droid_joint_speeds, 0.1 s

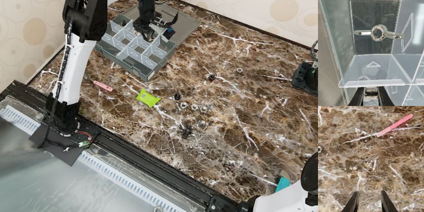R joints 2 99 84 -50 1 0, 416 -303 147, 41 0 -91, 1 -100 0, 31. L joints -5 133 116 -72 0 90, 453 254 46, 0 1 -100, -99 11 0, 19. Camera -93 -93 696, 40 22 -89, 48 -88 0

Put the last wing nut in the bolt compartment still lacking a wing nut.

[0.00, 0.00, 0.00, 0.00, 0.00, 0.00, 0.66, 0.00, 0.00, 0.00, 0.00, 0.00, 0.00, 0.63]
